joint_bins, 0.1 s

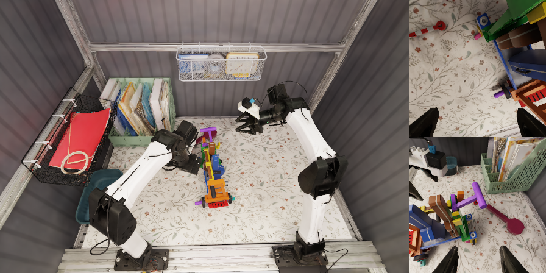R joints 10 120 127 -68 -55 -56, 438 -89 288, 11 85 -51, 99 -13 0, 46. L joints -30 93 90 -73 -2 -9, 298 135 197, 21 -10 -97, -35 -94 2, 88. Camera -107 67 894, 63 -1 -78, -2 -100 0

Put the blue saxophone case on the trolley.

128 128 128 128 128 128 133 124 128 133 128 120 120 255
